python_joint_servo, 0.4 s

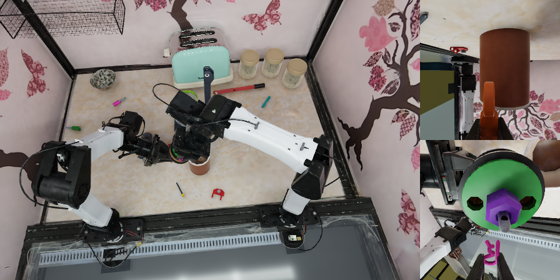R joints 59 97 99 -71 -18 71, 163 38 243, -7 45 -89, -20 -88 -43, 15. L joints -14 97 50 -39 66 -95, 219 81 112, -22 -88 -41, 97 -24 0, 14. Camera -133 -28 915, 45 -3 -89, -8 -100 -1
right.servo_j([1.022, 1.696, 1.726, -1.244, -0.316, 1.230])
right.gripper.move(0.015)
left.servo_j([-0.252, 1.689, 0.873, -0.684, 1.157, -1.656])
left.gripper.move(0.014)

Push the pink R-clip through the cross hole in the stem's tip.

right.servo_j([1.006, 1.714, 1.734, -1.249, -0.315, 1.223])
right.gripper.move(0.000)
left.gripper.move(0.000)
